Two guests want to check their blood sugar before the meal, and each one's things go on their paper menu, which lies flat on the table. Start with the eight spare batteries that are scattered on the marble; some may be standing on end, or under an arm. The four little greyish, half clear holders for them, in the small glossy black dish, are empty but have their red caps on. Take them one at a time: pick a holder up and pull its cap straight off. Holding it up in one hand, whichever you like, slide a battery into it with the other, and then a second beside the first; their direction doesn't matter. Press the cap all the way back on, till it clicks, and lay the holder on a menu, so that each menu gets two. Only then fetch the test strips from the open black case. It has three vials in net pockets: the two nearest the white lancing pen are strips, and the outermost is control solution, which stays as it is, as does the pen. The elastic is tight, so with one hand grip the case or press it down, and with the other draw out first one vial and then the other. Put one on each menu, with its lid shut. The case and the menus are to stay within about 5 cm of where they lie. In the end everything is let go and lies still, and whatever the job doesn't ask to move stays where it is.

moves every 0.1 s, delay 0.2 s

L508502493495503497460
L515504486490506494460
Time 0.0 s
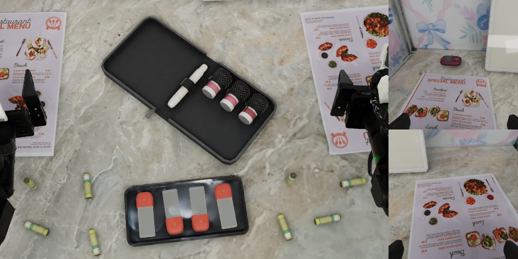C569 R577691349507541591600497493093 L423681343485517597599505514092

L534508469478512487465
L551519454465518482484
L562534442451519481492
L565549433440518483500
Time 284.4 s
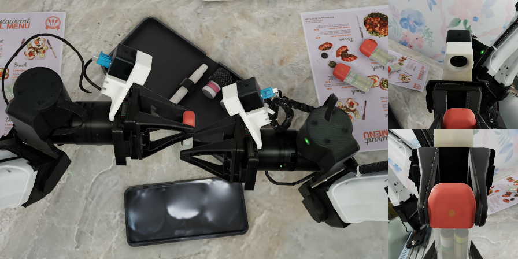C569 R497669309400499503502544590025 L501658314600500499499455411028

R499494501 L500509494496502501490
R500495501 L500509495496502502490
R500495502 L500508495497502502490
R500494502 L500508496497502502490
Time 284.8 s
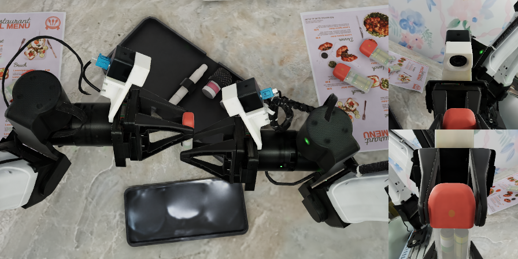C569 R497669309400499502501544590025 L501659313600499499498455411028

R500494502502501501490 L500508496497502502490
R500494503503501501490 L500507496497502502490
R500494503503501501490 L500507496497502502490
R500489504505501502490 L500512494495502502490
R500484505507502502490 L500516492492503503490
R499477507510502502490 L499524488489504503490
R500468509513502503490 L499529484486505504490
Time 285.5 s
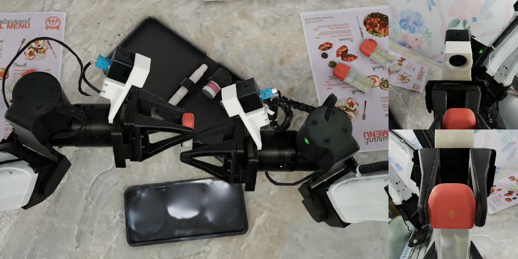C569 R497669308400500501501545589025 L501659313600498499498455411028

R500458511518503505490 L499534481484506505490
R500448514522504507490 L499539477481508506490
R502436517528506511490 L498546470477511509490
R503424519533508514490 L498553463473514513490
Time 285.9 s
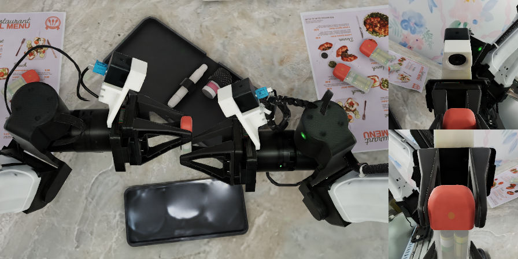C569 R497671308400504499501548588025 L500660313600496501498454411028

R505413520538509518490 L497558456469518515490
R507401523543512521490 L496566448464521518490
R508392524547513523490 L495572443461524520490
R509383526551515526490 L493578437457526522490
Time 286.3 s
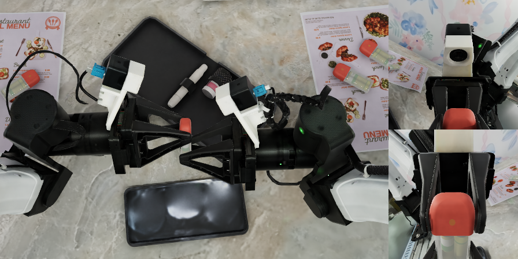C569 R497671308400506499502548587025 L500662312600495501498451413028

R509383526551515526490 L493577437458526521490
R509384526551514526490 L493574436458526521490
R508395524546513523490 L494566443463523519490
R506405521542511521490 L495558451468520516490
R504420518536508517490 L497548461475516513490
R502435516530506514490 L500539471481513511490
R501450511523503510490 L500527480487509508490
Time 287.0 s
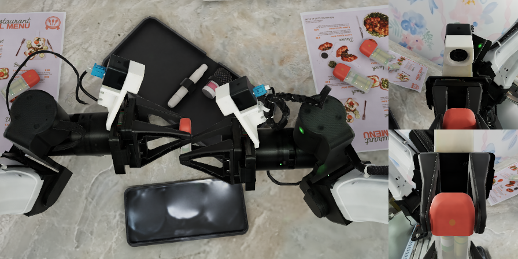C569 R497671308400506499502548588025 L500662312600494501498451413028

R500464506517501507490 L501514489493505504490
R500478500510498504490 L500500497499501501490
R500493493503496501490 L499485505506497497490
R500501490499494499490 L499479509509495495490
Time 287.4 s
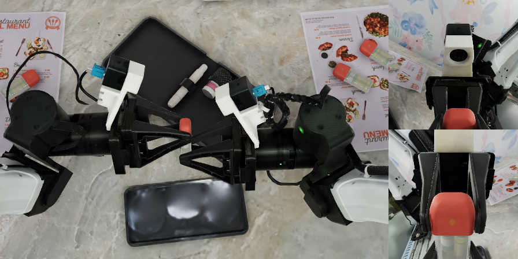C569 R497671308400506499502548588025 L500662312600494502499452412028

R500510486495493497490 L499471514512493493490
R500508488496494497490 L499474512511494494490
R500506490498495498490 L499478509509495495490
R501500496501498499490 L500487504506498497490
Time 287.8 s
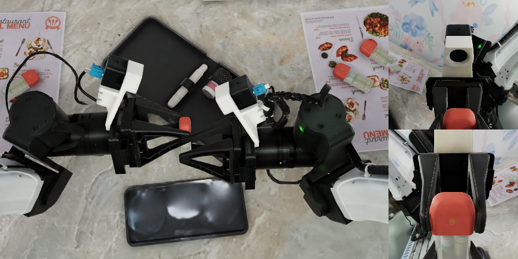C569 R497670308400506499502548588025 L500661313600494502499452412028

R501494502504500501490 L501494499503501499490
R501494501504500501490 L501494499503501499490
R501494501504500501490 L501494499503501499490
R501495501504499501490 L501494499503501499490
R501495501504499501490 L501494500503501499490
R501495501504499501490 L501494500503501499490
R501495500504499501490 L501495499503501499490
R500496500 L501496499
R500497499 L500497498
R500497499 L500497498
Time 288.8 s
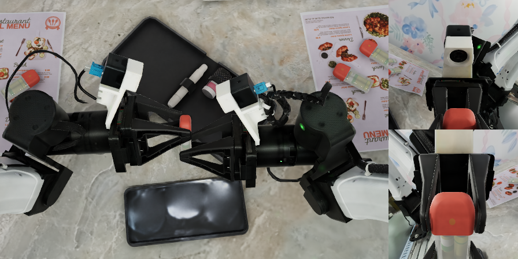C569 R497670309400506499501546589025 L500660313600493502499454411028

R500498498 L500498498
R500498498 L500498498
R500498498 L500498498
R500498498 L500498498
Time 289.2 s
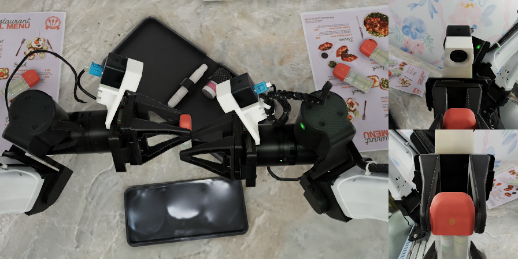C569 R497669309400505499501545589025 L500660313600493502499455411028

R500499498
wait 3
R500503496498499499522 L500497502501499499490
R500505493496497498522 L499493506502497498490
R501509490494496498519 L498490510503495497490
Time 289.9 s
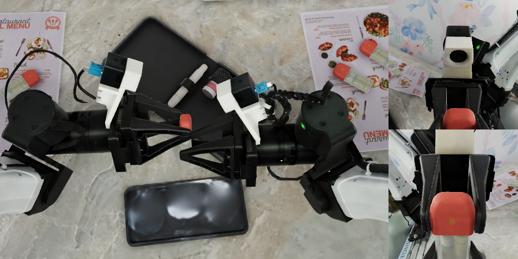C569 R497669309400505499501544590027 L500659313600493502498455411028

R502520486490495495500 L496485522504488496490
R514525486488495494500 L491486525504486496490
R525524487487496494500 L487487525504486496490
R540524488487496495500 L469490535505478500490
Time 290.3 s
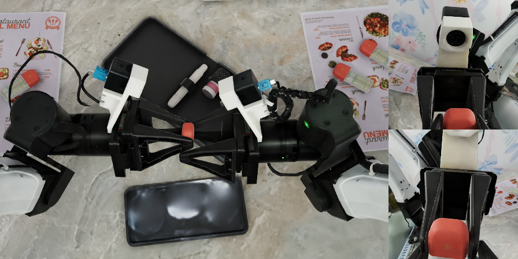C569 R497665309400502497498540592046 L501659310600493496493455411028

R547524485486495495500 L452494545505470504490
R537526483486494495500 L434502559506459512490
R524526480485493495500 L427511568506453520490
R510527479484493496500 L424528572501453531490
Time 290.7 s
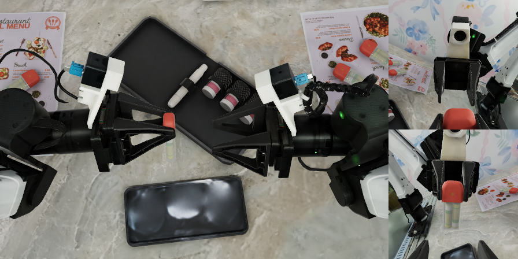C569 R512663312400503501502538593046 L490656316599496511509460409028

R504528480483494496500 L421543572496454539490
R502527483483495496500 L418552569492460546490
R501525485484496496500 L414558562489466551490
R501524486485497497500 L411563555485474556490
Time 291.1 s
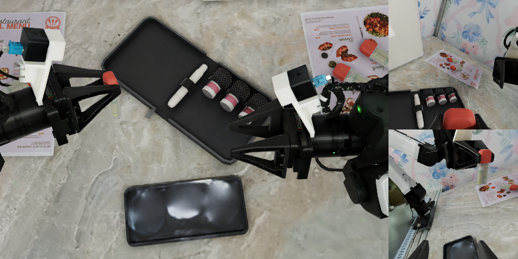C569 R514664310400504497499538593046 L469660334586520547552470420028

R501523487485497497500 L409567549482480558490
R500521489486498497500 L407569543477488559490
R500515493489498498500 L404567537474494559490
R499512496491499498500 L403564533471502557490
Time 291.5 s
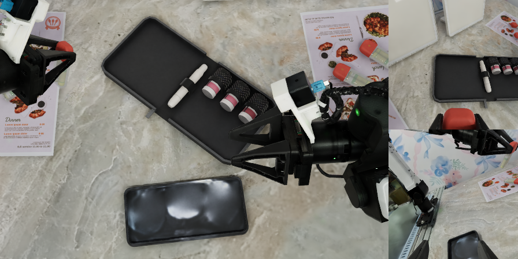C569 R514667307400505495498543590046 L448673351558561554574489433028

R500508498494499499500 L403561527467508554490
R500504499496500499500 L410560517467511547490
R500502500 L417559508467513541490
L435555493474509531490
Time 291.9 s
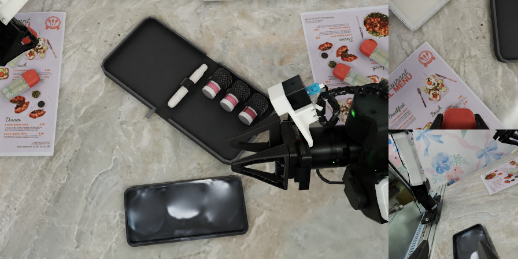C569 R514670307400506494498549587046 L427690368527591531570504429028

L450549487481506523490
L462535483487502517490
L467524490493500514490
R499500503498502499500 L470518493495498512514
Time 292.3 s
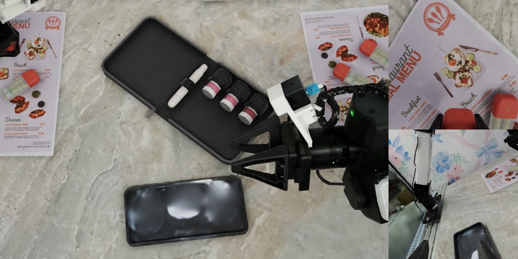C569 R514670306400506494498550586046 L418704368512599511561501421028

R498502505494505497500 L472515494496498511514
R496506512482512492500 L472513496497497510513
R494509518473519488500 L473513496497497510500
R492511524465526483500 L473507496497497510500
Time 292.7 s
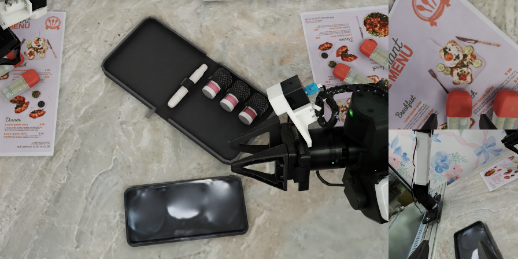C569 R514672307400509497503556583046 L418705367511599509560501420041

R492515530461531479500 L473501496497497510500
R493519534458536475500 L481485494496497507500
R496524534457538472500 L489470492495497504500
R499527533460541468490 L510464492495492498500
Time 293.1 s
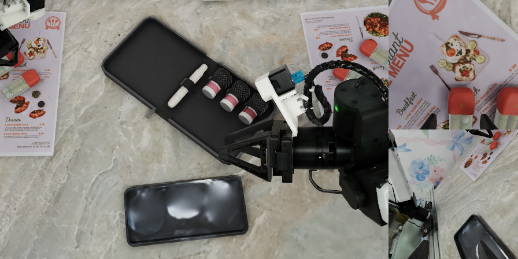C569 R511675313405529514532577555046 L416705366509599508560501420041

R502529532462543466490 L531467489493487492500
R504533532467545462494 L554478487492479485500
R508537531471547459500 L572483491493473481500
R511536530479548455500 L579487495492469479460
